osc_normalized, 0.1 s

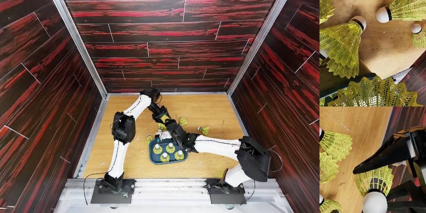R 316 3 170, 83 30 -48, 40 30 87, 62. L 368 15 141, -24 -62 -74, 37 -77 52, 53. Camera -118 45 884, 63 2 -77, 0 -100 -2

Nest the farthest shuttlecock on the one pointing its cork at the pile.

[0.009, -0.008, -0.011, -0.005, 0.003, -0.012, -0.17, 0.000, 0.000, 0.000, 0.000, 0.000, 0.000, -0.10]
